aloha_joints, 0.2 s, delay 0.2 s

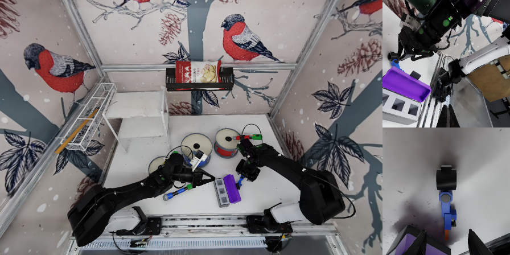R joints 21 82 53 -60 -1 60, 211 -221 81, -1 3 -100, -63 -77 -1, 48. L joints -48 71 31 26 46 -37, 145 -32 222, -7 -98 -18, -68 -9 73, 1. Camera -124 59 879, 65 -1 -76, -1 -100 0
[-0.830, 1.242, 0.545, 0.454, 0.801, -0.654, 0.01, 0.370, 1.425, 0.919, -1.046, -0.016, 1.048, 0.51]

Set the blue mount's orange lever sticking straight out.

[-0.830, 1.242, 0.545, 0.453, 0.801, -0.653, 0.00, 0.370, 1.420, 0.918, -1.023, 0.040, 1.053, 0.52]
